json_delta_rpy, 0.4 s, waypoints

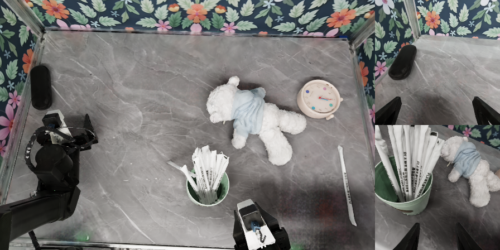R 145 -131 180, 76 20 -61, 38 -91 17, 47. L 374 354 90, 92 26 -29, 25 -97 -6, 96. Camera 156 0 762, 31 2 -95, 4 -100 -1

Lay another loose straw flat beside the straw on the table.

{"right": {"position": {"x": 25.1, "y": 77.6, "z": 26.4}, "rotation": {"roll": 13.7, "pitch": -11.1, "yaw": -8.3}, "grip": 0.50}, "left": {"position": {"x": 0.1, "y": 0.0, "z": 0.2}}}
